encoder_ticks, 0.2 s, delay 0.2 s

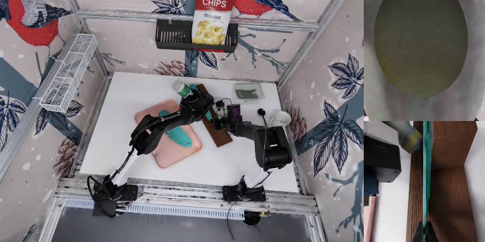R joints 9 98 44 6 -21 -1, 383 -178 46, 54 47 -70, 40 -87 -28, 2. L joints -48 138 111 -9 -60 107, 499 -36 141, 91 29 -30, -41 67 -61, 62. Camera -151 11 969, 50 -2 -87, 0 -100 2
2150,3163,2547,2111,1810,2040,2,1504,3621,3307,1945,1363,3262,62

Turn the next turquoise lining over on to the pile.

2154,3155,2544,2111,1815,2038,1,1551,3546,3214,2011,1324,3252,22
